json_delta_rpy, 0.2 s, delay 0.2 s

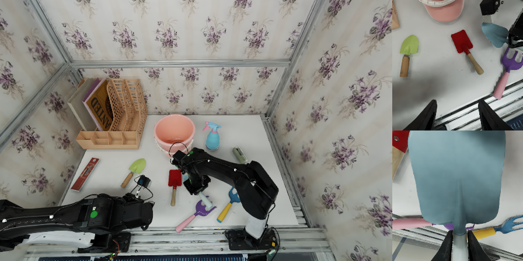R 182 -84 87, -10 -10 -99, 56 -83 3, 19. L 110 124 180, 58 -21 -79, -38 -92 -3, 57. Camera -128 -61 875, 65 -2 -76, -2 -100 1

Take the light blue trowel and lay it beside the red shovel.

{"right": {"position": {"x": 2.8, "y": 7.0, "z": 2.6}, "rotation": {"roll": 0.5, "pitch": -0.5, "yaw": -6.1}, "grip": 0.00}, "left": {"position": {"x": -7.2, "y": -19.4, "z": -3.0}, "rotation": {"roll": -1.5, "pitch": -3.0, "yaw": 1.7}, "grip": 0.64}}
